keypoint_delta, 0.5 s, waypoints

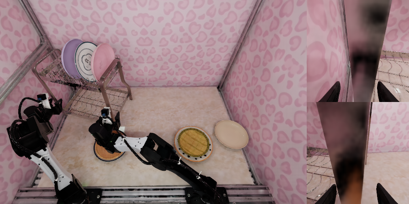R -237 723 521, 8 8 99, 100 -1 -8, 60. L -610 727 625, 2 10 100, 100 0 -2, 59. Camera 873, 0 77 64, 100 1 0

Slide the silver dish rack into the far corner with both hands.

R499502501552501494433502505 L503498504442497500561498498
